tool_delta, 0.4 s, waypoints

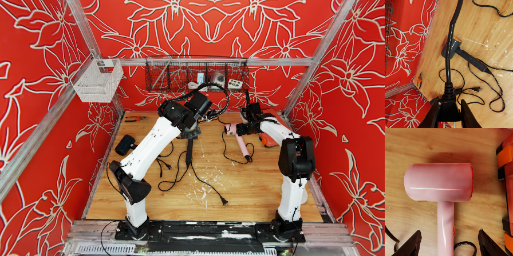R 291 786 645, -9 89 46, 98 0 19, 69. L -17 565 491, 0 81 59, 39 54 -74, 27. Camera 889, 0 76 65, 100 1 0

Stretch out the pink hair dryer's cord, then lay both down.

R478490569500499501492 L500500500500500500473
